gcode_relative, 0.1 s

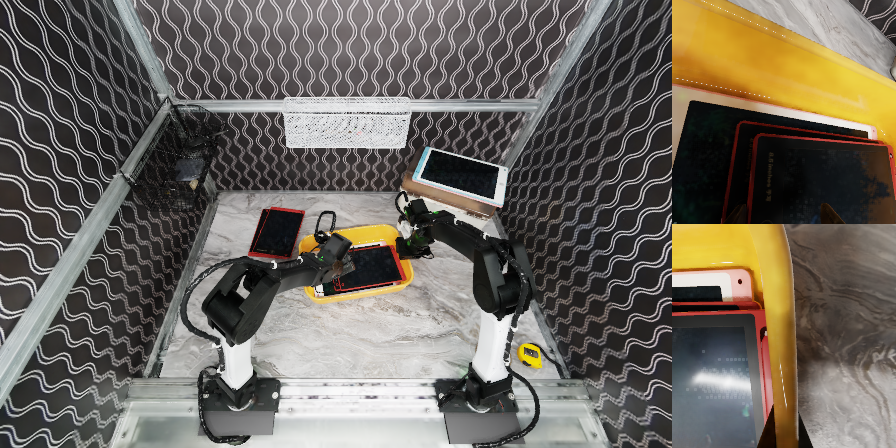R 406 -166 48, 16 17 -97, 17 -97 -15, 7. L 371 41 48, 53 -27 -80, 24 -86 45, 56. Camera -119 58 882, 62 0 -78, 1 -100 0

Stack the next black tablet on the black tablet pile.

T1 G91 G1 X0.0 Y0.0 Z0.0 A0.0 B0.0 C0.0 S0.0
T2 G91 G1 X-0.3 Y-1.5 Z2.2 A0.0 B-0.1 C-1.4 S55.0
